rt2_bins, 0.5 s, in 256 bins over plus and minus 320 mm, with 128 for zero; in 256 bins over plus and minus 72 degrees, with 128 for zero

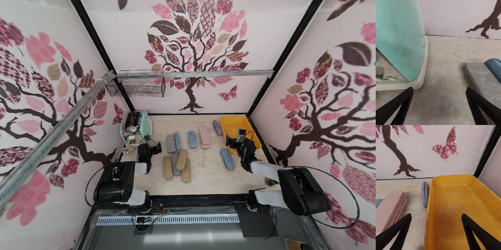R 380 -278 135, 96 1 -28, -1 -100 -7, 94. L 375 317 71, 90 1 -43, 3 -100 4, 94. Camera -57 60 801, 64 -1 -77, -2 -100 -1

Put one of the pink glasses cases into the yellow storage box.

0 145 182 131 124 179 143 0 128 128 128 128 128 128 1
